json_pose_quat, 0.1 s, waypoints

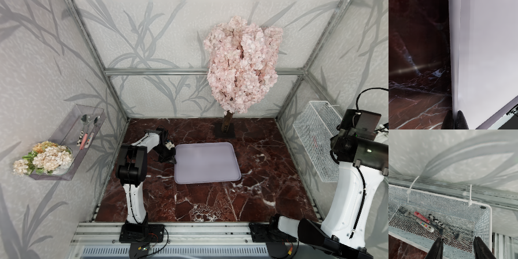R 199 -503 426, 28 -81 -52, -96 -28 -8, 31. L 353 179 35, -15 -47 -87, 9 -88 46, 4. Camera -101 56 890, 64 0 -77, 0 -100 -1
{"right": {"position": [0.199, -0.503, 0.426], "rotation": [0.266, 0.687, -0.537, 0.410], "gripper": 0.031}, "left": {"position": [0.353, 0.179, 0.035], "rotation": [0.242, 0.966, 0.027, -0.082], "gripper": 0.004}}

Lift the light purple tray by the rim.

{"right": {"position": [0.200, -0.504, 0.425], "rotation": [0.263, 0.689, -0.539, 0.406], "gripper": 0.032}, "left": {"position": [0.355, 0.176, 0.058], "rotation": [0.259, 0.963, 0.013, -0.070], "gripper": 0.000}}
